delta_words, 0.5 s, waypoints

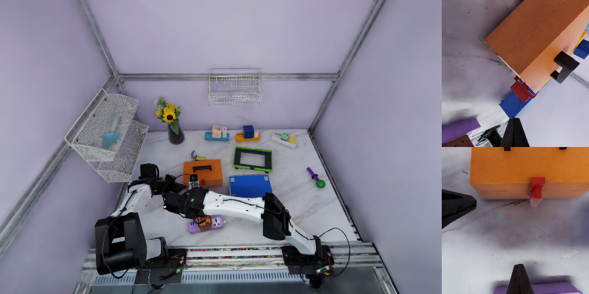R -106 762 334, -6 82 56, 99 0 11, 0. L -174 771 402, 66 64 39, 21 -66 72, 0. Camera 874, 0 77 64, 100 0 0

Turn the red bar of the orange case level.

R up 6 away 60 tipaway 7 tipleft 1 L up 10 away 60 tipaway 0
